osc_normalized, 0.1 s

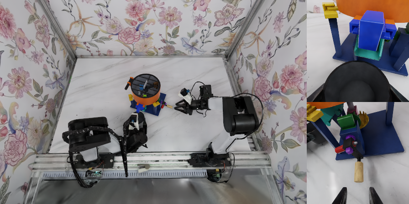R 297 -146 56, 18 86 -48, 91 -34 -26, 30. L 216 87 53, 95 -11 -28, -10 -99 3, 79. Camera -159 4 903, 50 -1 -87, -1 -100 0

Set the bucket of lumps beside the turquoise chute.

[0.000, 0.000, 0.000, 0.000, 0.000, 0.000, 0.36, 0.000, 0.000, 0.000, -0.002, 0.004, 0.003, 0.21]
